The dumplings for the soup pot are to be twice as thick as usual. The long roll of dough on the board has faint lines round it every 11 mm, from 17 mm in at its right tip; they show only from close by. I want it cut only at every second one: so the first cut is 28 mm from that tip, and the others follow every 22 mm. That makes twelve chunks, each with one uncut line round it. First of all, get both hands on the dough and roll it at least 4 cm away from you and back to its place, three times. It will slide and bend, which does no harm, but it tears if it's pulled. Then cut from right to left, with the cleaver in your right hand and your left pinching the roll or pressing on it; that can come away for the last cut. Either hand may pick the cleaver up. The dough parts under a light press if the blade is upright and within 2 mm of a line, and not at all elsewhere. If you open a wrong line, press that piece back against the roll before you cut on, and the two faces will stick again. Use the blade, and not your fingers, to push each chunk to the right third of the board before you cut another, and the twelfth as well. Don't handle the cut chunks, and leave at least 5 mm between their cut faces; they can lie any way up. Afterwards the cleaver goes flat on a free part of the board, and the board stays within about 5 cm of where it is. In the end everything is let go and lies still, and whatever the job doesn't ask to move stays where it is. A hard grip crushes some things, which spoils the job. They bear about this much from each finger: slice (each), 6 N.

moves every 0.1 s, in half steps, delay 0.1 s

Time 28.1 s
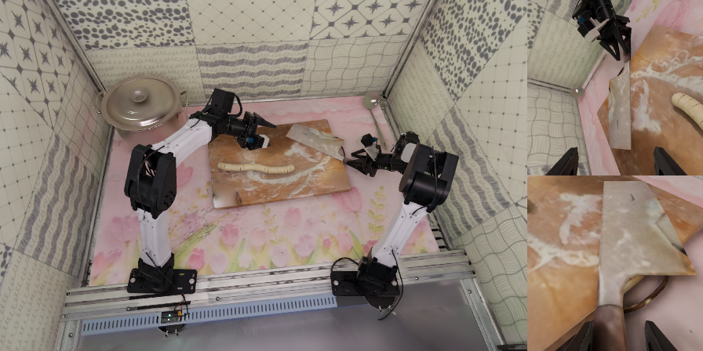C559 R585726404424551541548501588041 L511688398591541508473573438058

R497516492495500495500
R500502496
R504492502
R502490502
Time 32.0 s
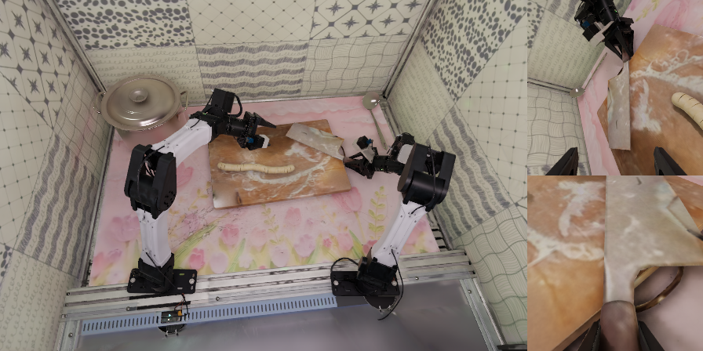C559 R584729403425554539548503588028 L511689398591541508473573438058

R500492500 L506494501504502499500
R502484500 L512488501508504497500
R506468503501498504490 L526476505519510494500
R507450505503500506490 L539464509529514491500
R511434507507498509490 L553454514540518489500
R511422509509498511490 L560454519544520487500
R513416510510498513490 L565476530538518488500
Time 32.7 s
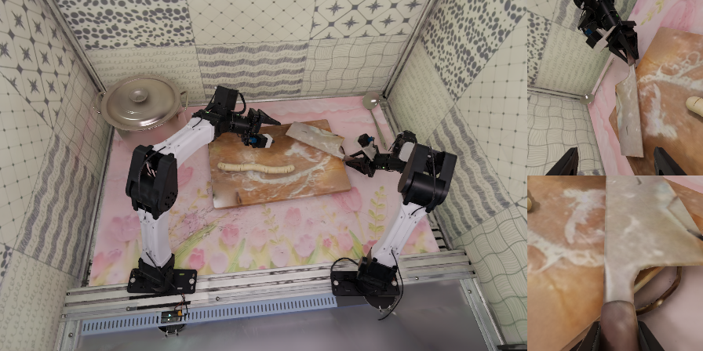C559 R584723403424553539547504588028 L516682398593537508472582450058

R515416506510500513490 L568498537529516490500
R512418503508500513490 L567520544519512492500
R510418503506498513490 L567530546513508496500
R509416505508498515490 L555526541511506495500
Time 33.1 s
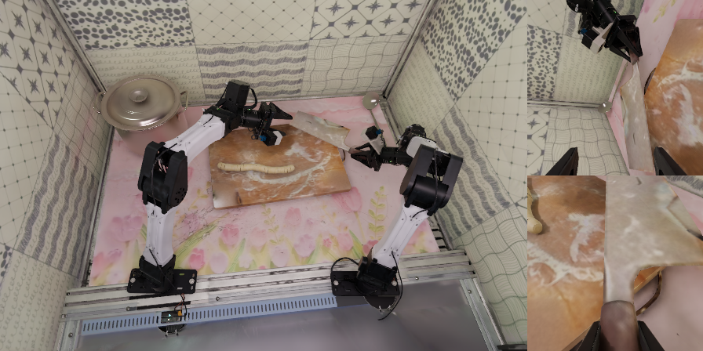C559 R586711405421545542547500588011 L525683404594533507472587460058

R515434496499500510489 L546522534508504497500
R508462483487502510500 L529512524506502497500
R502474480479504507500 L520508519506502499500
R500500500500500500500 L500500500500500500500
